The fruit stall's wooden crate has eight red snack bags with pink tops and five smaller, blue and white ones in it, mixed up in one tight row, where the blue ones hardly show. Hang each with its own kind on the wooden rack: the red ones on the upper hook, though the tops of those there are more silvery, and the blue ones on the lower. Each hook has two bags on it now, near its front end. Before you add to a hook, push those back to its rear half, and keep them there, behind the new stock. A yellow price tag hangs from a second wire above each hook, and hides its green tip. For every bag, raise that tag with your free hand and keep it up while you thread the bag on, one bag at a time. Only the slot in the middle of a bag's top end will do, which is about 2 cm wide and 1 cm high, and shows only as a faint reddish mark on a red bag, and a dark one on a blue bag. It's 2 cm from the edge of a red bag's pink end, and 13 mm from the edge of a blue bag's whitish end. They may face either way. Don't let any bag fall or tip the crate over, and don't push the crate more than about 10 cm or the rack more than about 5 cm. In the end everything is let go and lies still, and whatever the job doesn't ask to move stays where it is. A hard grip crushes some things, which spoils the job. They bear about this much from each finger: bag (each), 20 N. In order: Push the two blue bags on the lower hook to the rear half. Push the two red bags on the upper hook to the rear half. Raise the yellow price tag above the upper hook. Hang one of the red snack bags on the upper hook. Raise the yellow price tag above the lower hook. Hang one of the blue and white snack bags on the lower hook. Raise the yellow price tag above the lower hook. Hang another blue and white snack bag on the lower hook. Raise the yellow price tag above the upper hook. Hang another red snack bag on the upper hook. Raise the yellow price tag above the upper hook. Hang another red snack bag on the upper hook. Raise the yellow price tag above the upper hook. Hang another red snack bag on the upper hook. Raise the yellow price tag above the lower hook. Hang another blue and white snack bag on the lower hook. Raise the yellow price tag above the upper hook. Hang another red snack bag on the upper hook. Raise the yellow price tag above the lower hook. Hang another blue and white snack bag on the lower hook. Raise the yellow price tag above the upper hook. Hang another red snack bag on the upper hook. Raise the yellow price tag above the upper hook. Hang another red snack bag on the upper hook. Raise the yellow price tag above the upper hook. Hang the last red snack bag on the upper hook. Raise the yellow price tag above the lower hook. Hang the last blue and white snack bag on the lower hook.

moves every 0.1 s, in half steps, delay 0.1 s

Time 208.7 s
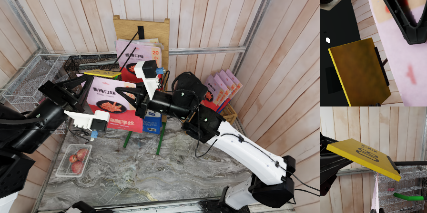C547 R467569337405480524524501597003 L454557336555478580478589539002

R501500503
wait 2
R503498507500502500500
R505496510502504501500
R507496511
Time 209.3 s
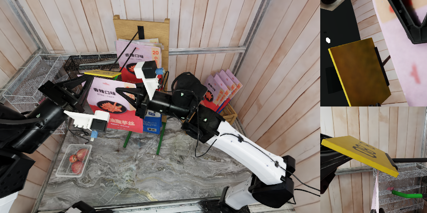C547 R467570338405481524524501597003 L454557336555478580478589539002

R509496512
R510496515502504501500
R509494512
R507496511502504501500
